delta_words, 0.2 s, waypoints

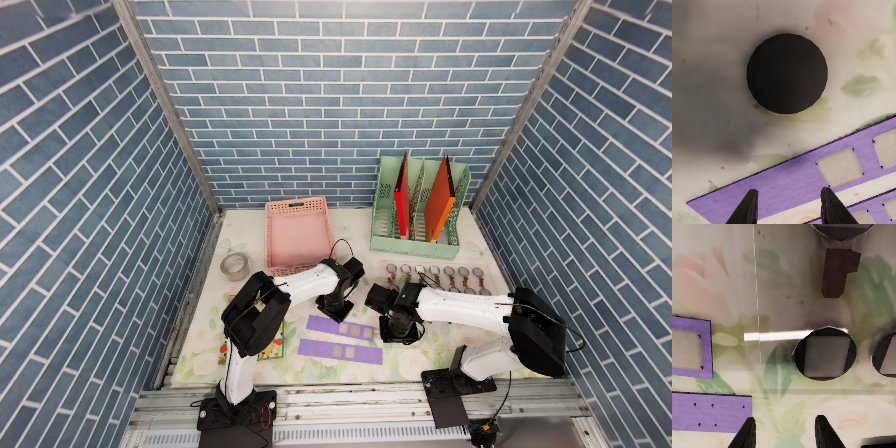R 182 841 288, 1 100 -2, 100 -1 -1, 35. L 4 853 361, 1 100 -5, 80 -4 -60, 37. Camera 891, 1 75 66, 100 -1 0

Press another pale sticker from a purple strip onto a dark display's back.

R left 44 up 5 near 5 tipaway 1 cw 4 tipleft 2 open 1 L left 23 up 7 near 24 tipaway 1 ccw 3 tipright 6 close 8
